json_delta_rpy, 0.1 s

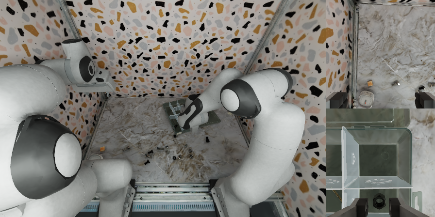R 425 -121 57, 0 0 -100, -94 -33 0, 24. L 390 406 383, -1 0 -100, 3 -100 0, 78. Camera -131 68 894, 65 -1 -76, 0 -100 1

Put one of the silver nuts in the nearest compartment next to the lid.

{"right": {"position": {"x": -12.4, "y": 2.1, "z": 5.7}, "rotation": {"roll": 0.1, "pitch": -0.1, "yaw": 2.3}, "grip": 0.32}}
